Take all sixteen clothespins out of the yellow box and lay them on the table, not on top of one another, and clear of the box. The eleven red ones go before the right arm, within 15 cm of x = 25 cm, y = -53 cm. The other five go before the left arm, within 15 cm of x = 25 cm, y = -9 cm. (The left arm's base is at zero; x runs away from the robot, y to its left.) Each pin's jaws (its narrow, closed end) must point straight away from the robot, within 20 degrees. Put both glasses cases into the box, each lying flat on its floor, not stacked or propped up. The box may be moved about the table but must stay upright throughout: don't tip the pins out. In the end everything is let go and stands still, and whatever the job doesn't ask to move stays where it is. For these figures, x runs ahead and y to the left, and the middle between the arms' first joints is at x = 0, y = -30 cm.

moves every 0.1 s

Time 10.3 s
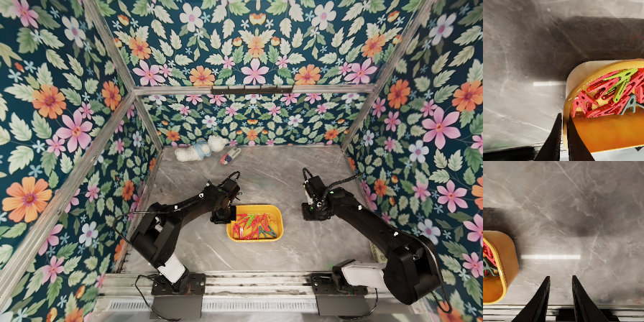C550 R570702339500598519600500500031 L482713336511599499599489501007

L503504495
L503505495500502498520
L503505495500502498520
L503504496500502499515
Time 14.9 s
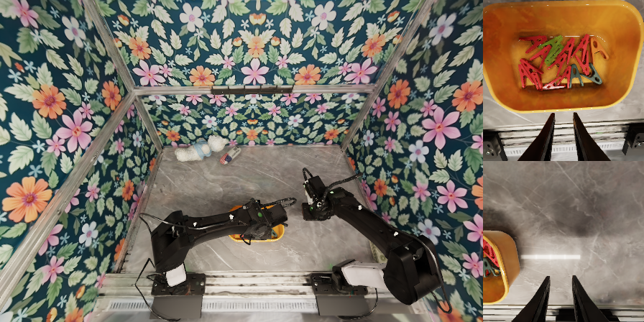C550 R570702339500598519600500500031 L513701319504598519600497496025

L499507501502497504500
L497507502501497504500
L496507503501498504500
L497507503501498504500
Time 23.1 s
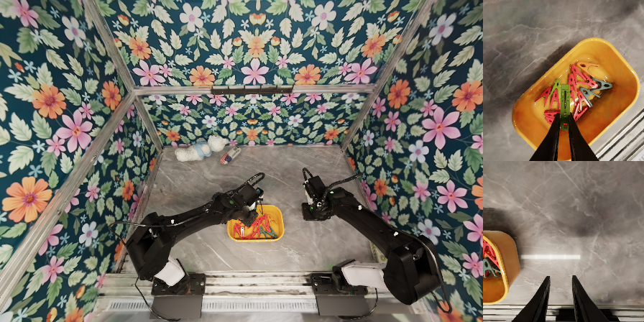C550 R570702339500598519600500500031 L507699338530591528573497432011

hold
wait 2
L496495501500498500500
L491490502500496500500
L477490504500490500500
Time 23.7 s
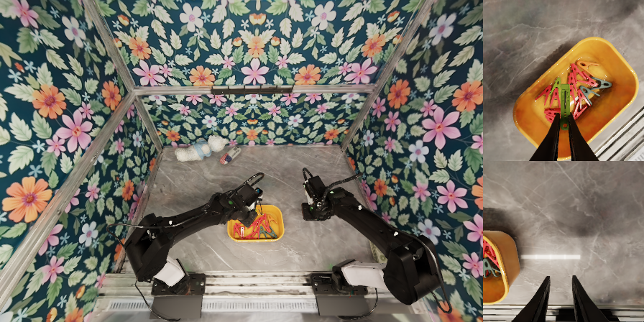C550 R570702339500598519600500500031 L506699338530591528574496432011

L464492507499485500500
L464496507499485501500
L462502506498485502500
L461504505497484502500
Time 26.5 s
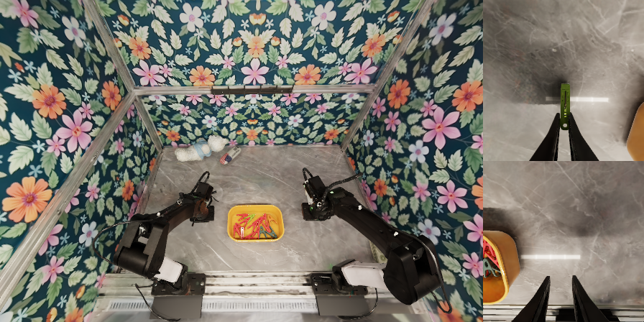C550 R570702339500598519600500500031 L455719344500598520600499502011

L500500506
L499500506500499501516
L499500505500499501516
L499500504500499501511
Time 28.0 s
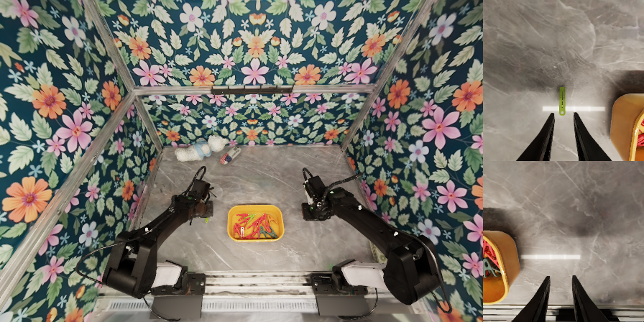C550 R570702339500598519600500500031 L456709348504594534600495502026

L525488486501525501500
L530490485500529502500
L532487487500531502500
L534484490502532501500
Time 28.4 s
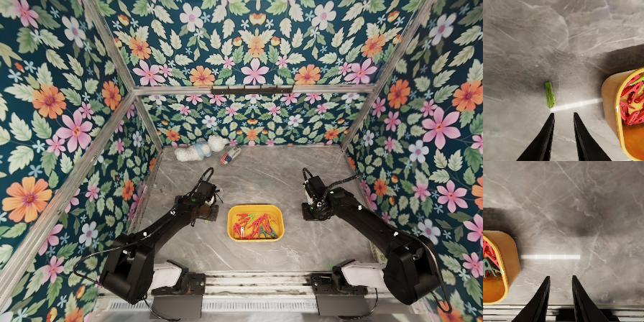C550 R570702339500598519600500500031 L464706344509594533597499476026

L534485491502532501500
L534488490502532501500
L535492488502532501500
L535496488501532501500
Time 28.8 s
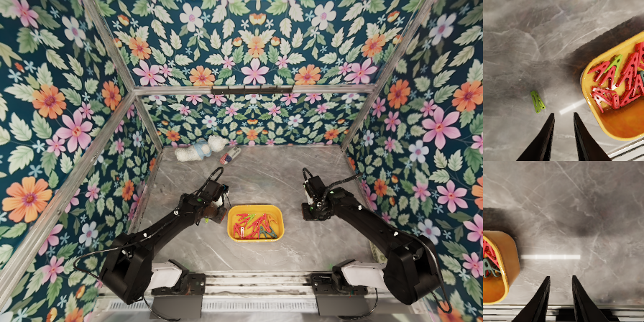C550 R570702339500598519600500500031 L473702343516594531588501452026

L536499488501532501500
L536499489501532500500
L537498489502533500500
L537497489503533499500
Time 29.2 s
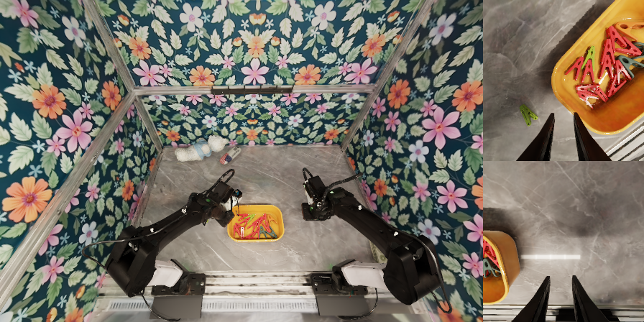C550 R570702339500598519600500500031 L483703339522594525568504426026

L538496490503533499500
L539496490503533498500
L539496490503533497500
L539497489503533497500
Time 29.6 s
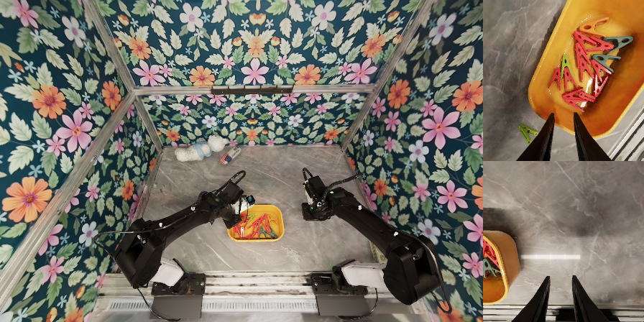C550 R570702339500598519600500500031 L492703337526594520546506412026

L539497489503533497500
L540496489503533497500
L540496488503533496500
L539496487503533496500
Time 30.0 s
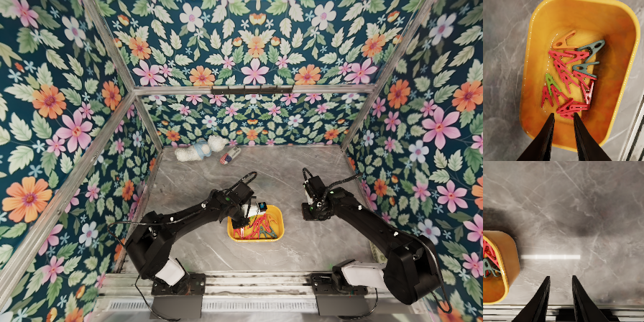C550 R570702339500598519600500500031 L503703334531594513516508402026

L538497486503533496500
L538497486502534496500
L537497485502534496500
L537497483501534496500
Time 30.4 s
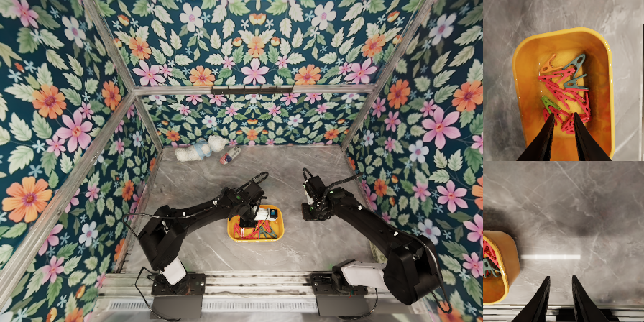C550 R570702339500598519600500500031 L513703333535594507490511401026

L536498481501534496500
L535498481500534496500
L534499480500534496500
L534499480500534497500
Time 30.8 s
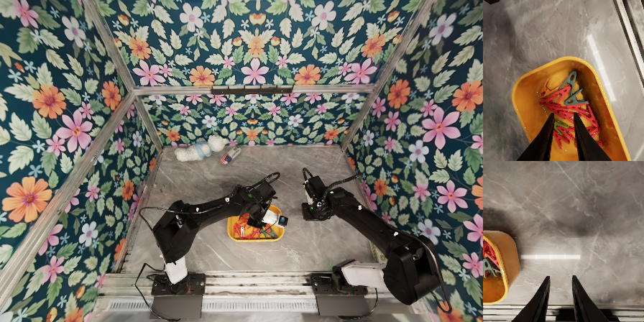C550 R570702339500598519600500500031 L523703331537593499462514409026

L533500479499534497500
L533501478498534497500
L522510480496527499500
L513517481494520501500
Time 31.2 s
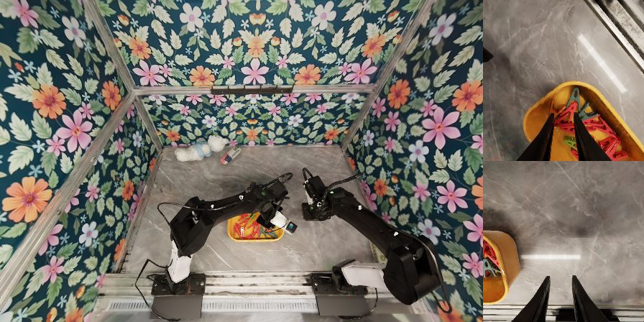C550 R570702339500598519600500500031 L534703329537593491438517423026

L505520483493514502500
L504518485493510502500
L505511486494508500500
L506508487495507499500
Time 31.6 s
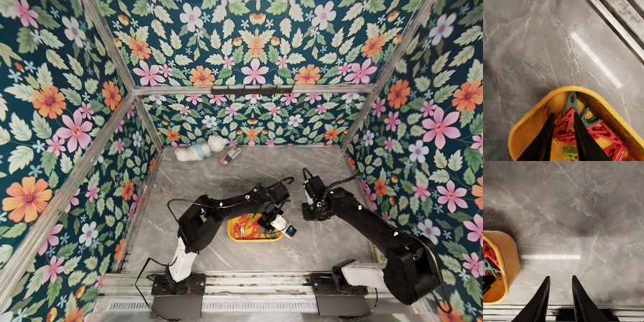C550 R570702339500598519600500500031 L534710328531594485432511428026

L505507487495506499500
L505508487495505500500
L505509488494505500500
L504509488494504500500
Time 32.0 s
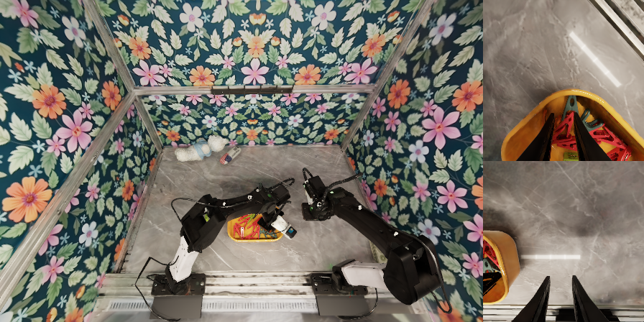C550 R570702339500598519600500500031 L534713328529594484431509428026

L504507488495504500500
L503503488495504499500
L503501488495504498500
L503500488495504498500
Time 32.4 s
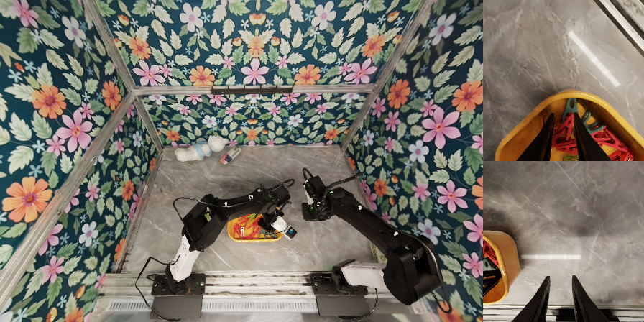C550 R570702339500598519600500500031 L534714327528595483431508428026

L503500488495504498500
L503500489496504498500
L503500490496503499500
L502501492497503499500
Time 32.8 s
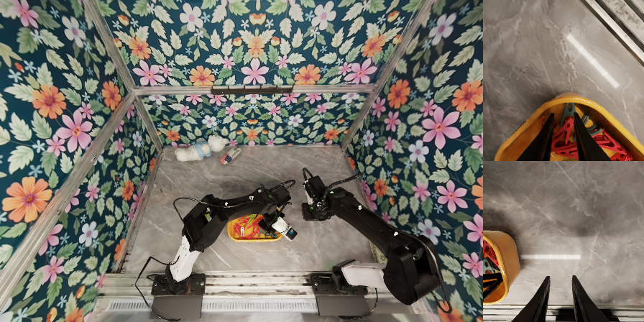C550 R570702339500598519600500500031 L535714325529594480429507430026

L501501495
hold
hold
hold
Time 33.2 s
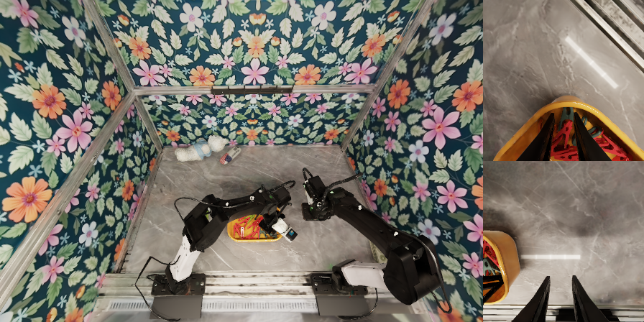C550 R570702339500598519600500500031 L535714324529593478428506431026

hold
L499506499500499502500
L498512496499499503500
L498520496498499504500
L497525497497498505500
L497524499498498505500
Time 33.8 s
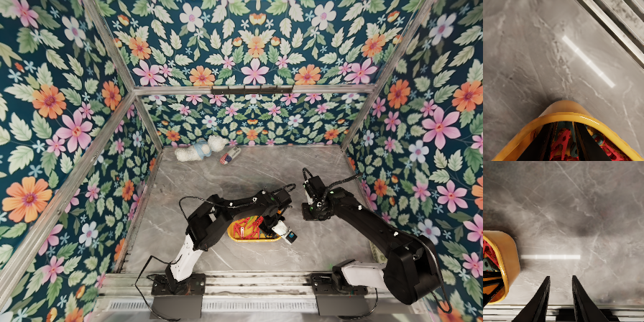C550 R570702339500598519600500500031 L535719323525594475427502431026

L498520500498498504500
L500511501499498502500
L501505501
L501502502501498500485
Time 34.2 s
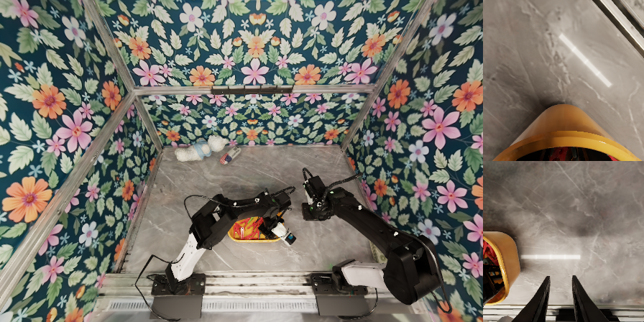C550 R570702339500598519600500500031 L534723323523594474427499431024

L501501502501498500485
L501501502501498500491
L501501502501498500492
L501495502502498499492
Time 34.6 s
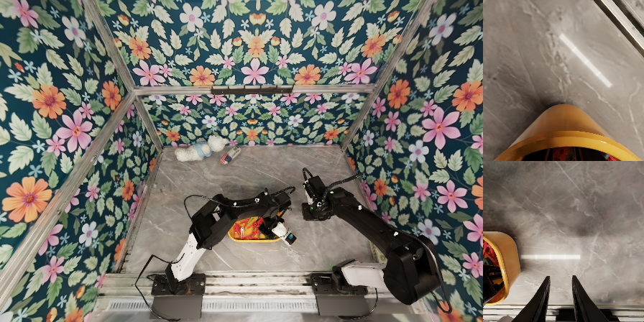C550 R570702339500598519600500500031 L534723323523594474428499431020

L501488502502499498490
L500473501504499495490
L500457501506500491490
L500443501509500488490
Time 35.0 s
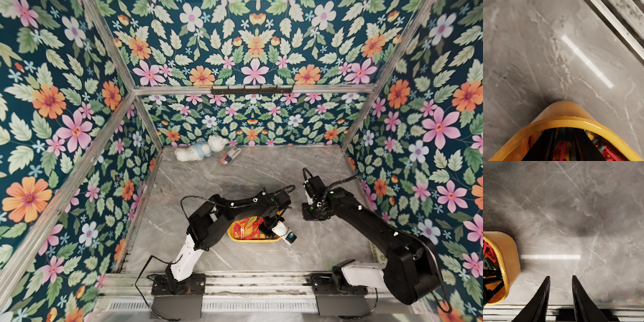C550 R570702339500598519600500500031 L535718323527593476428503430020

L501436502510500486490
L500449501508500489490
L498465500506500493490
L496484499503500497490
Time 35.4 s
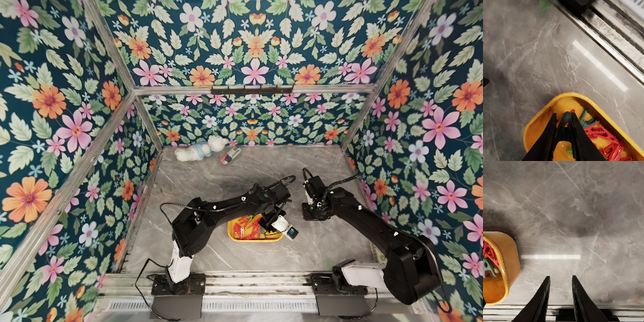C550 R570702339500598519600500500031 L536703324538591484429517431020

L495493498
L495495498
L496494499
L496493499
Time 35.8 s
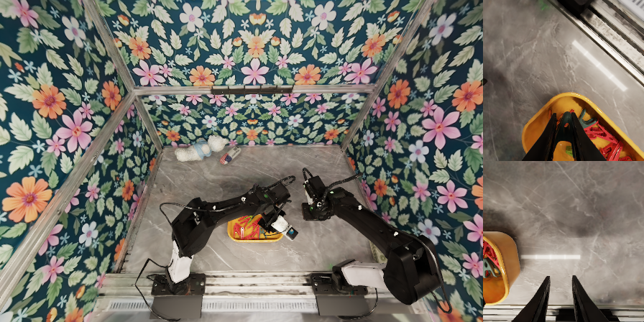C550 R570702339500598519600500500031 L536703323538591483429517431020

L496493499
L497493500
L498494500
L499497501
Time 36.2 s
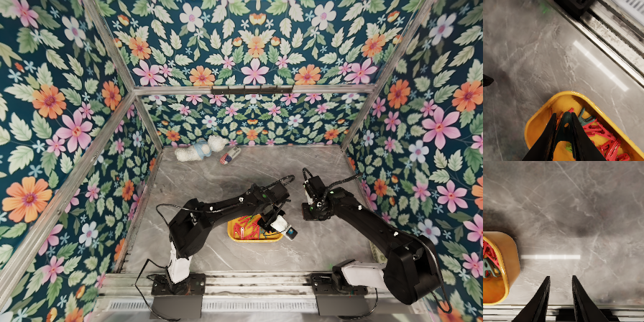C550 R570702339500598519600500500031 L535701323539591484430518431020

hold
L499502500
hold
R507500500 L496495501499496501490
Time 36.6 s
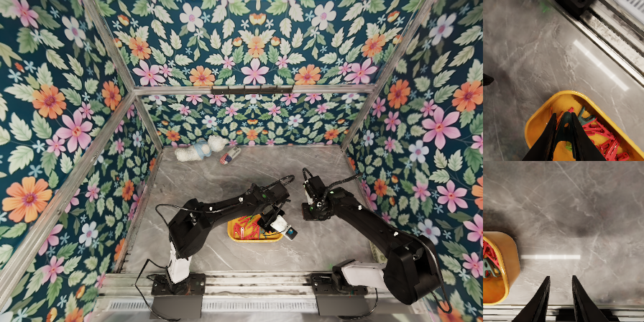C550 R570702339500598519600500500031 L535701323539591485430519431020

R513500500 L492488501499493501490
R523500500 L484484503498486501490
R531500498 L477483505497481500490
R534500497 L471490507496476500490
